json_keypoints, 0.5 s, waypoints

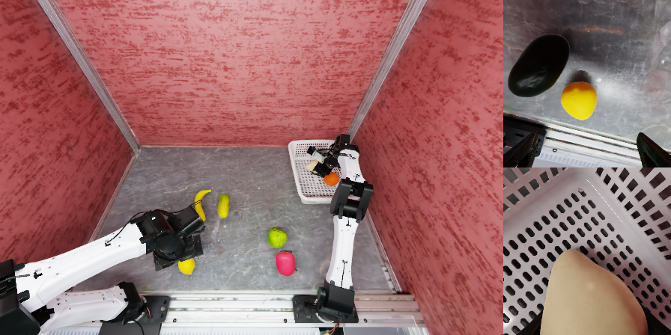R 585 -399 23, 40 28 -87, 79 -58 17, 61. L 136 158 103, 2 -1 -100, 34 -94 1, 90. Camera -51 -62 800, 63 0 -77, 0 -100 1
{"right": {"points": [537.8, -433.4, 128.2, 553.3, -375.8, 16.5, 617.4, -422.7, 30.4]}, "left": {"points": [133.3, 159.1, 222.9, 155.1, 106.5, 103.7, 117.3, 210.2, 102.1]}}

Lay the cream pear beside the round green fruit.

{"right": {"points": [536.6, -433.3, 132.8, 554.7, -377.2, 21.6, 615.0, -421.1, 35.1]}, "left": {"points": [128.7, 162.9, 226.6, 146.9, 109.2, 107.3, 110.7, 213.9, 106.0]}}
